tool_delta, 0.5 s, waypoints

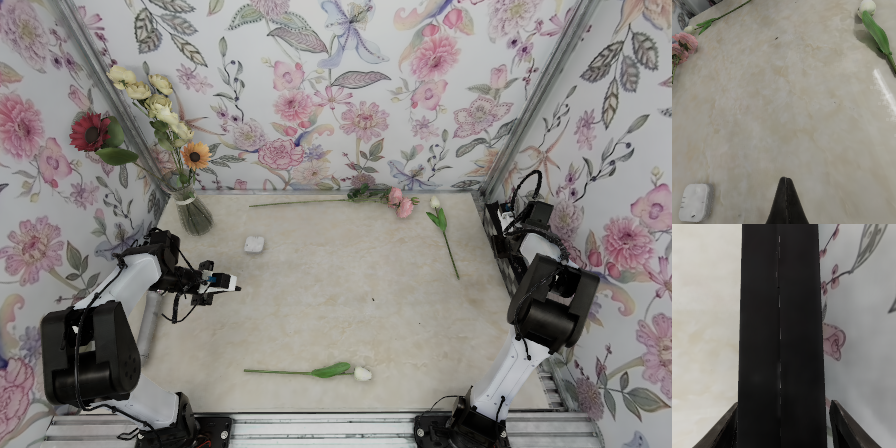R 506 799 569, 23 81 53, 96 -28 1, 61. L -244 745 397, 78 61 15, -8 34 -94, 0. Camera 883, 0 78 63, 100 -1 0

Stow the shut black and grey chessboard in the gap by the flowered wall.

R495498494501496499509 L500500500500500500500
